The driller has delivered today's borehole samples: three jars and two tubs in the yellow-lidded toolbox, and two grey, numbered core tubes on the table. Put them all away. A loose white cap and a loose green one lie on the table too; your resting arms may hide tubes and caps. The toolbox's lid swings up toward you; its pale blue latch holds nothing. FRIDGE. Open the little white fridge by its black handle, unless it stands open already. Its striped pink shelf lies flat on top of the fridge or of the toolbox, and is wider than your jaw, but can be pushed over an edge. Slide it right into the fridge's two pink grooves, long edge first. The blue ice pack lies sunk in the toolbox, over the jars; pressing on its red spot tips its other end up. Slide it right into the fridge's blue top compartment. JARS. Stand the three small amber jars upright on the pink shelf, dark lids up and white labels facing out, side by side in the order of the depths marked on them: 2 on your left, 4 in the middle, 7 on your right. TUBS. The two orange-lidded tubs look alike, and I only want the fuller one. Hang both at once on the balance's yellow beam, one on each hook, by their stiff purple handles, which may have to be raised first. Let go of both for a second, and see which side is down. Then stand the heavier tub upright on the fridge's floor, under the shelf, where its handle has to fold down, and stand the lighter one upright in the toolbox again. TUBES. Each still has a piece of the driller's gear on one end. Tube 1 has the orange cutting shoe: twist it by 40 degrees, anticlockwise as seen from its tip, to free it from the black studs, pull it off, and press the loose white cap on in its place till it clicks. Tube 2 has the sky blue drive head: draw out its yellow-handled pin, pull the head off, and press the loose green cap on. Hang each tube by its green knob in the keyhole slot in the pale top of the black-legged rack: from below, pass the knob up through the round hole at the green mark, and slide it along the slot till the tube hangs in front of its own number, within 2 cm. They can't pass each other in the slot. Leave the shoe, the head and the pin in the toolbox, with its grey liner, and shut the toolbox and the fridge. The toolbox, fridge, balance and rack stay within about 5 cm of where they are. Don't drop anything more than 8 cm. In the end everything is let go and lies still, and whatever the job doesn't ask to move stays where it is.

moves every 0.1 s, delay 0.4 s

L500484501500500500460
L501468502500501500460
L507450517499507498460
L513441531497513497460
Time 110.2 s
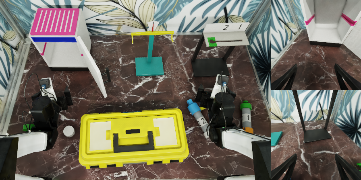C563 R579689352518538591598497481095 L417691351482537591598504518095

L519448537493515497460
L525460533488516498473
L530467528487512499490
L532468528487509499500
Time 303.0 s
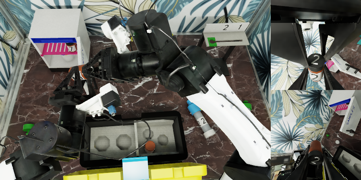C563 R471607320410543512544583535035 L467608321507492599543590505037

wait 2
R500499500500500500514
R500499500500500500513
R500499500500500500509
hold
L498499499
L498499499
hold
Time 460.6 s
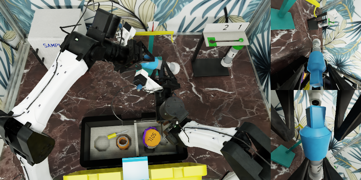C563 R521649354496486599561422492031 L511641349578561514563422493061

L502500503
L502500503
L502500503
L502500503
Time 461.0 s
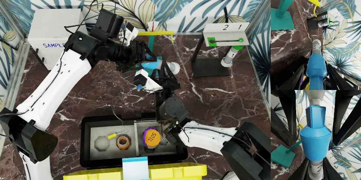C563 R521649354496486599561422492031 L512643350578562514563423493061

L501500502
hold
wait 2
L500499499500501500460
L500500500500500500460
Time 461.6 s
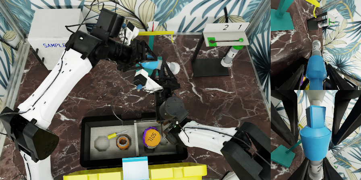C563 R521649354496486599561422492031 L513643350578561514563422493061

L500500499500500500478
L500501499500500500479
L500501499500500500479
L500501499
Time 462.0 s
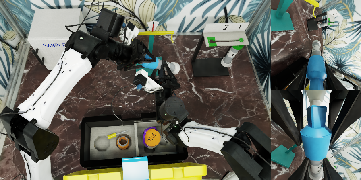C563 R522649354496486599562422491031 L513642350578561514563422492042

hold
R502504501499501498490 L498499500
R505507501498503498490 L498497500
R508510502497504497490 L496495500501499500490
R510513502496505496490 L494492501
R508513502496504496490 L492491500502498499490
R507513501496504496490 L491489499
R507512501496504496490 L489487498
R507511501497504497490 L486483497502497499490
R507510501497504497490 L483481496502497499490
R506510501497503497490 L481479496503497499490
R507510501497504497490 L479477495503496499490
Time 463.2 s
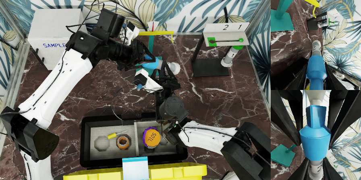C563 R522649354497487599561421491031 L513643351578561514562422492042

R507510501497504497490 L477475495503496499490
R505508501498503498490 L477475495503496499490
R500505500 L480478495503496499490
R495502499500497499490 L483483494502497499490
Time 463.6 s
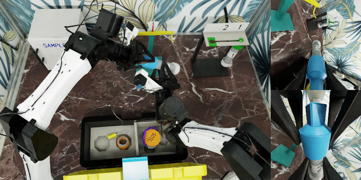C563 R522650354497487599561421492031 L512642350578561514562422492042

R492500499501495500490 L484486494502497499490
R491500499501495500490 L486486496502497499490
R491498498501495500490 L486485496502497499490
R490496498502494501490 L486483497503497499490
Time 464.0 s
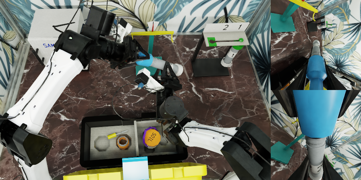C563 R525651355502489599560420490031 L508638350578560518562422492042

R489495498502494501490 L486483496503497499490
R489496498502494501490 L487485496502497499490
R489496498502494501490 L489487497502498499490
R490496498502494501490 L491488498
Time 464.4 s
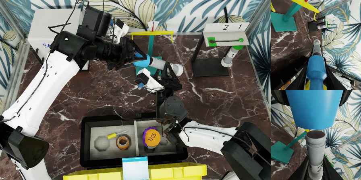C563 R525651355502489599560420490031 L505637349578560518562422493042

R490496498502494501490 L492489498
R490496498502495501490 L492489497
R490496498502495501490 L492489497
R492496498502496501490 L493490497
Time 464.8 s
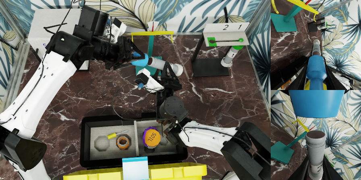C563 R524651355502489599560420490031 L504636349578559520562422493042

R495496499502497501490 L495492497
R497497499 L498498498
R498498499 L500502500
L500504501
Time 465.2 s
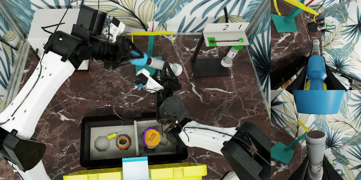C563 R524651355500489599560420491031 L503635349578559521561421492042

L500503501
L501503501
L501503501
R499502500 L501502501
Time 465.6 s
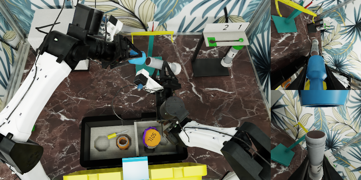C563 R523650355498487599561421491031 L502633348578558522561421492042

R500502500 L501502501
L501501501
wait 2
L491508496502503503490
L481514491505507507490
L471520485508511510490
L464517480511514511490
L469508479511514509490
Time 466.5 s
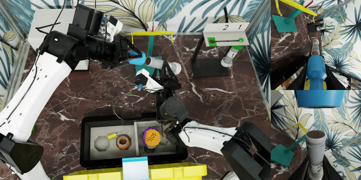C563 R523650355498487599561421491031 L502633348578559521561421492042

L471508476512516509490
L471511474513518511490
L477511477510515509490
L478511476511516510490
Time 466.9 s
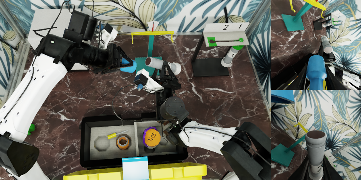C563 R523650355498487599561421491031 L493642345573566518568428485042

L477513474513517512490
L477516469514519514490
L477515468515520515490
L481513468516520515490
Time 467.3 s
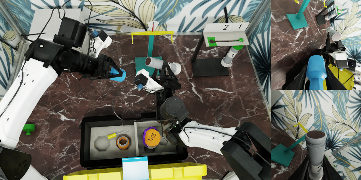C563 R523650355498487599561421491031 L485646340569571514571437468042

L485513467516521516490
L489512467516521516490
L492511466516521516490
L492512467516520515490
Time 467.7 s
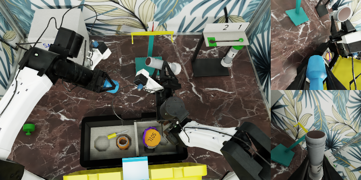C563 R523650355498487599561421491031 L479651331563577511571450450042

L491512468516520516490
L491512470516520516490
L491513472516520516490
L490515474515519516490
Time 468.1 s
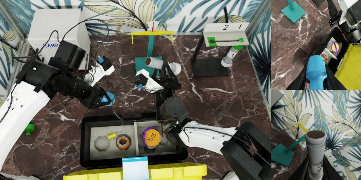C563 R523650355498487599561421491031 L477654321554584511564468430042

L489516476515519515490
L489516479515519515490
L489516480515519515490
L490516481515520515490
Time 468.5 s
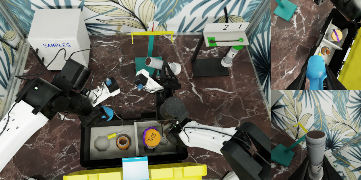C563 R523650355498487599561421491031 L476659310544589513550487415042

L490517482515520515490
L490522486510517516490
L491527490506514516490
L493520497504508512490
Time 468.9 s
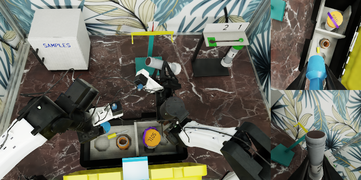C563 R523650355498487599561421491031 L473664301534593515532504405042

L496513501503504508490
L497515503499502508490
L498522502495502510490
L498529500492501512490
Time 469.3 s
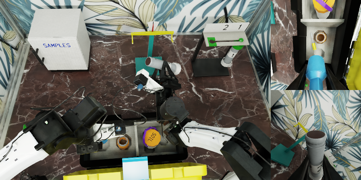C563 R523650355498487599561421491031 L471671295524596517513514402042

L497529499492501512490
L496524499494501510490
L496515499496501507490
L496513499497501507490
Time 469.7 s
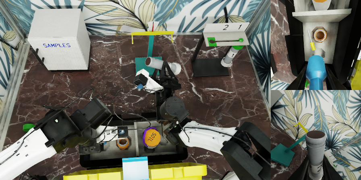C563 R523650355498487599561421491031 L471676295517598514510513401042

L496512498497501507490
L496514498496501507490
L495513498496500507490
L495512498496501507490
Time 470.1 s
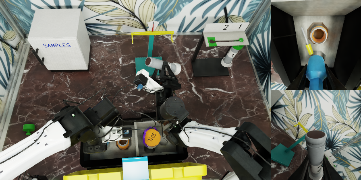C563 R523650355498487599561421491031 L471683295509599508509507401042

L496512498496501506490
L496511498497501506490
L496507497498501505490
L496504497498501504490
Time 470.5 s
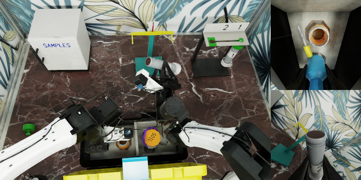C563 R523650355498487599561421491031 L471686295505600504509504400042

L495503497499501504490
L495503497499500504490
L495503497499500504490
L495503497498500504490
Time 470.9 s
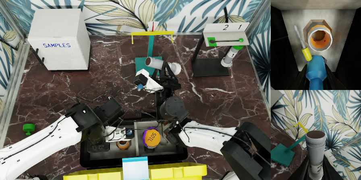C563 R523650355498487599561421491031 L471688296503600502508502400042

L495503497498500503490
L496502497498500503490
L496502497498500503490
L496502497498500503490
L496503497
L496503497
L496503497
